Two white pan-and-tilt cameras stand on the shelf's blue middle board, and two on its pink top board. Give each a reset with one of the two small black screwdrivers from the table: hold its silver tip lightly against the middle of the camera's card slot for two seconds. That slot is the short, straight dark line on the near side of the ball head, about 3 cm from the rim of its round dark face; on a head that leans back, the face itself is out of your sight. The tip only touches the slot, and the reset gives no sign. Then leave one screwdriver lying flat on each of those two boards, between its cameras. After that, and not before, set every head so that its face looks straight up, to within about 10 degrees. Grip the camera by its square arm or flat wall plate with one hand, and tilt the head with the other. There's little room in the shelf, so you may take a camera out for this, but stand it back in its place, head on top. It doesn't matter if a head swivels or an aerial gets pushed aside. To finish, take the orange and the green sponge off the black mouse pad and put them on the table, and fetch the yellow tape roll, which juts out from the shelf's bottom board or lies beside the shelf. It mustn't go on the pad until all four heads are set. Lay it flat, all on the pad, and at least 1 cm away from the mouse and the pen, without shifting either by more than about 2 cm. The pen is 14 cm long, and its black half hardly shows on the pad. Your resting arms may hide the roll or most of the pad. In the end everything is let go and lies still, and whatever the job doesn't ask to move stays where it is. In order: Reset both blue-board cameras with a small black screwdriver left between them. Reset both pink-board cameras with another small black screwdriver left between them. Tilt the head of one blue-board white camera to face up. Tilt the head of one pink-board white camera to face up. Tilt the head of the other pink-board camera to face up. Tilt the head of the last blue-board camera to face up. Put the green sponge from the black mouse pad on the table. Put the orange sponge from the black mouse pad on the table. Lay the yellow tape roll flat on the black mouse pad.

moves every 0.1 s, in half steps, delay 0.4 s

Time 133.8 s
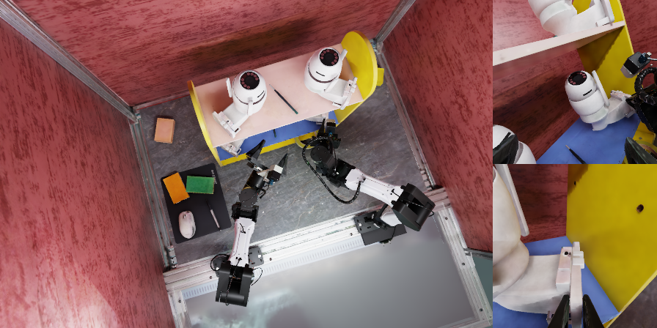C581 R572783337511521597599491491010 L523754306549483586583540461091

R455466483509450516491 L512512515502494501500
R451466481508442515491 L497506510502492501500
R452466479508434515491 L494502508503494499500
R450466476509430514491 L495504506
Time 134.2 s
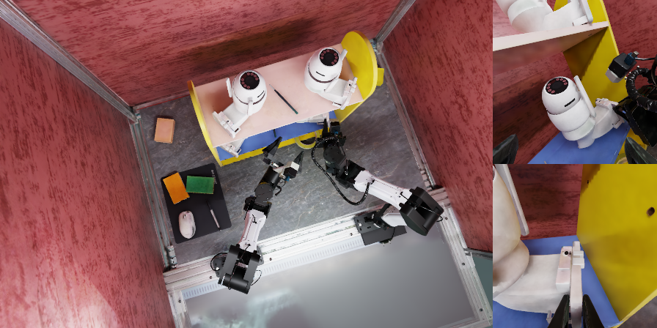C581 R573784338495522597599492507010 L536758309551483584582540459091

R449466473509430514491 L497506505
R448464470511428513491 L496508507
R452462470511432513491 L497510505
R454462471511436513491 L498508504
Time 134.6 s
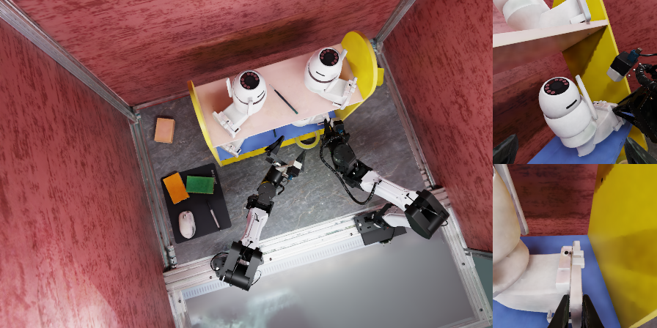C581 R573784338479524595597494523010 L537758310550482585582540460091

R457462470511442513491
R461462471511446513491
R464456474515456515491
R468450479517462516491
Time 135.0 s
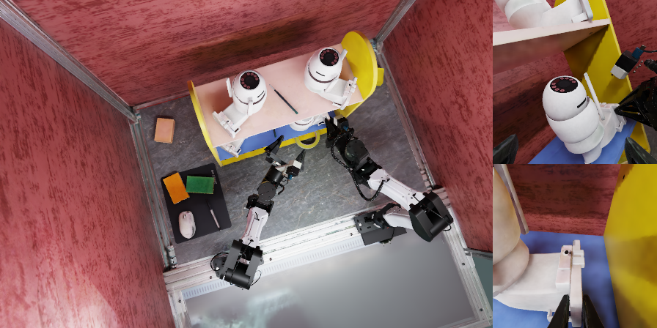C581 R573785339459525588590496543010 L537759311549482585583540461091

R466458478516470517491
R466468478516474517491
R465476477514478516491
R466482480514480516491
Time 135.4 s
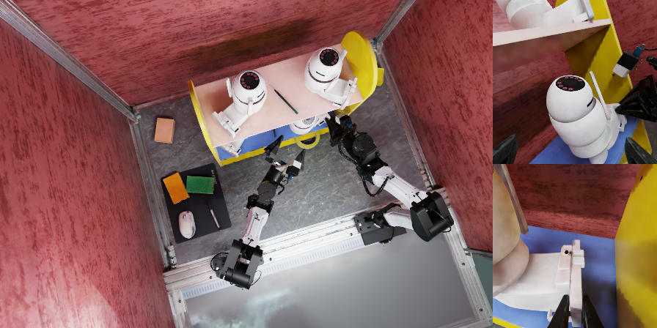C581 R574785340447526581583497555010 L537759311548481585583540462091

R466484480513480514491
R466488478510482512491
R468492479508482511491
R468498479506482510491
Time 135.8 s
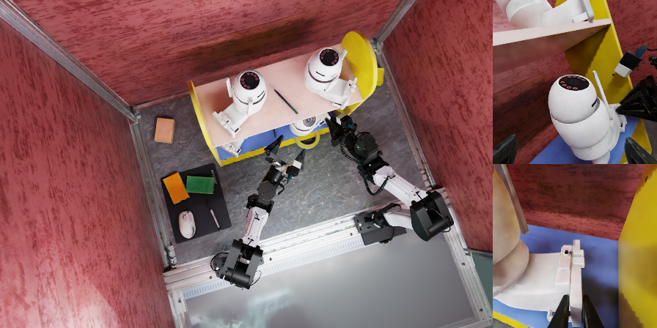C581 R574785340444524579581497558010 L537759311548481585583540462091

R469502477505482507491
R471502478505482507491
R471502478503484506491
R471502478503484506491
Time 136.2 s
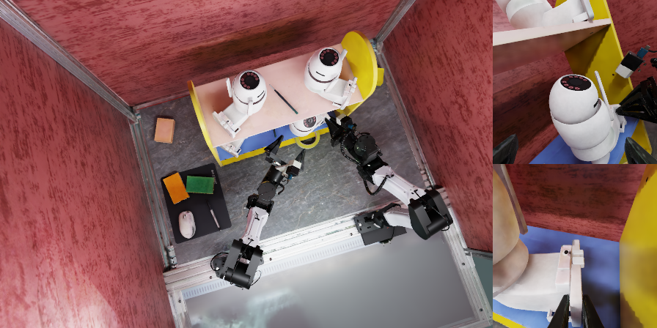C581 R573785340443522579581497559010 L537759311548481585583540462091

R471502478503484506491
R471502478503484506491
R471502478502484505491
R473502479502484505491
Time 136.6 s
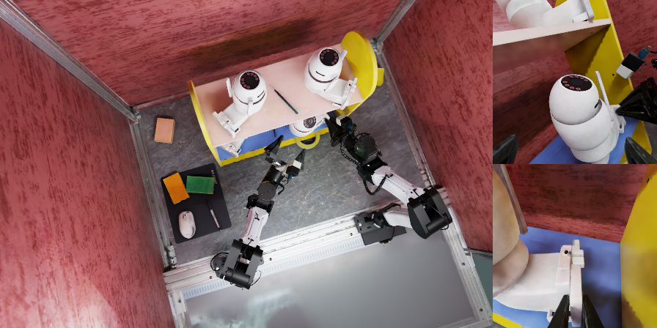C581 R573785340442521579581497559010 L537759311548481585583540462091

R474502480500486504491
R478502482498488504491
R482502486496490503491
R489502490496494503491
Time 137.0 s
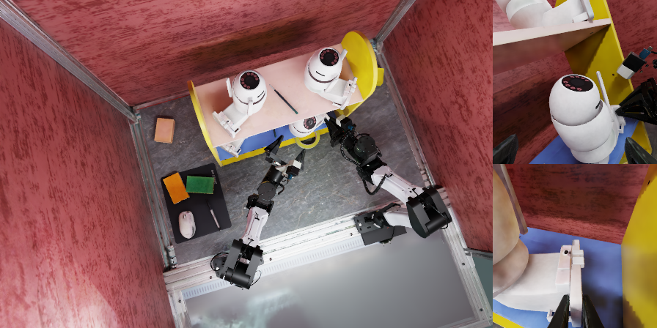C581 R573786340441519579580497560010 L537759311548481585583540462091

R497502496
hold
hold
L509502516498500504500
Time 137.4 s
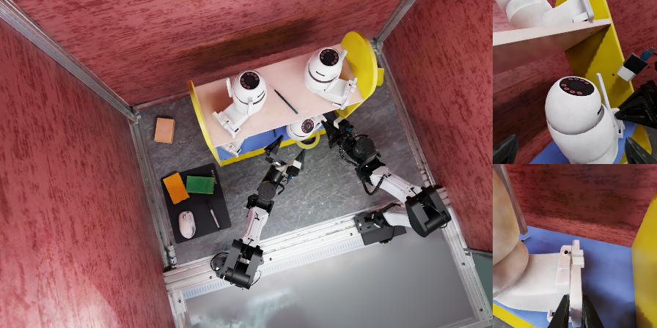C581 R570785338437517576577497564009 L537759311548481585583540462091

L517500532495498504500
L529490544
L534472552
L531464548504498500500
L526468545
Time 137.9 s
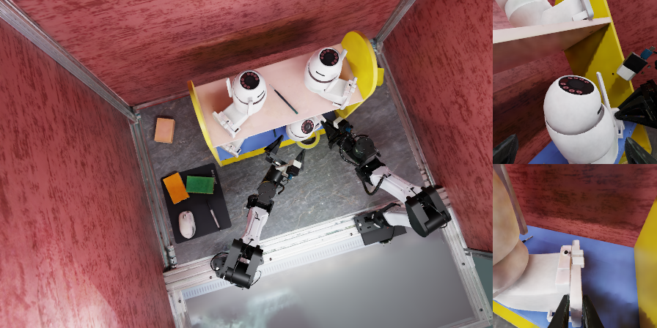C581 R570785338437517575576498565009 L537760312549482586583541461091

L519472537
L517472532504498500500
L510474519
L507480513
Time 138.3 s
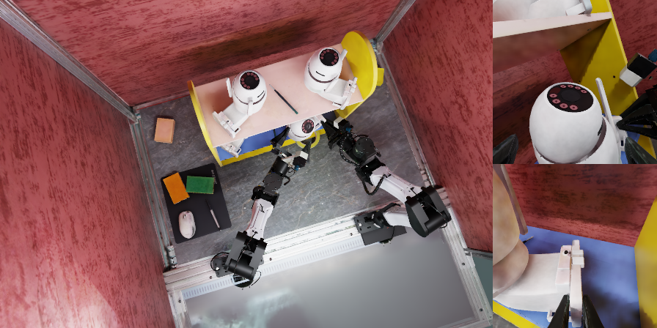C581 R569785338436517575576499565009 L542758319549483585582541461091

L503484506
L503482506
L501482507
L503482506
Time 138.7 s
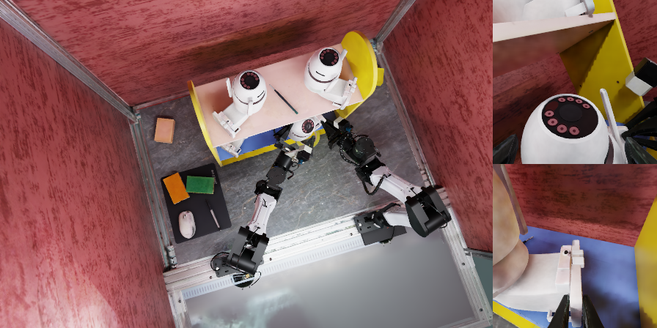C581 R569785338437517575576499565009 L545757323549483585582542461091

L502484505503498499495
L501492503500498500495
L499498502500500500490
L499500502500500500490
L500498500500500500490
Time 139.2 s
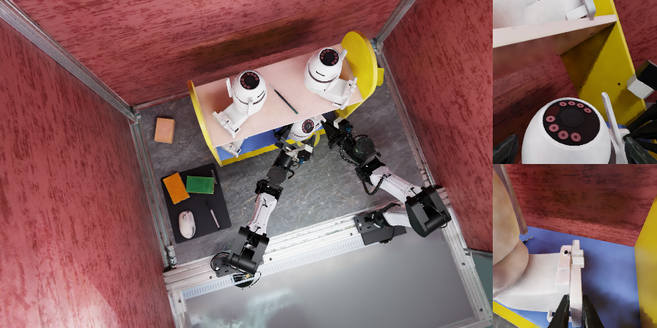C581 R569785338437517575576499565009 L545755323549482585582542462090

L501500498500502500490
L501500498500502500490
L501500498500502500495
L501500498500502500495
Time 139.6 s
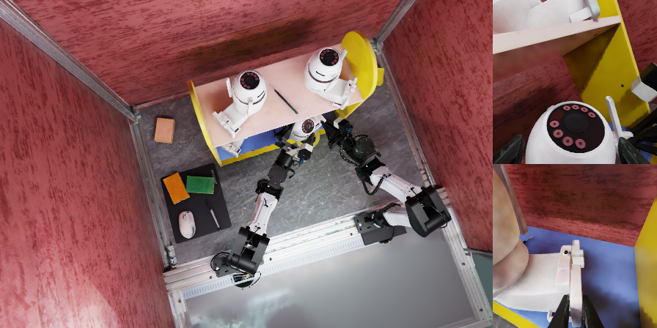C581 R569785338436517575576499565009 L545754324547482586583542463078

L501500498500502500495
L501500498500502500505
hold
hold
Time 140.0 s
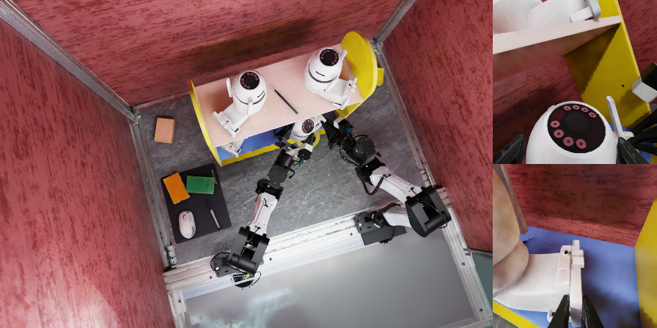C581 R569785338436517575576499565009 L545754324547482586583542463078

L500500500491506484500
L498500499483508468500
L497500501475512457500
L495502502472512451500
L494502503471512448500
L495504502472510451500
L494504503474510455500
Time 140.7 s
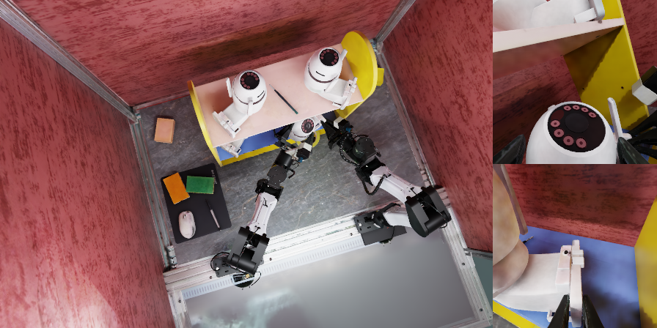C581 R569785338436517575576499565009 L544754324547481586585536461078

L494506503476508460500
L495506502479508466500
L496506503482506470500
L497506501485504476500
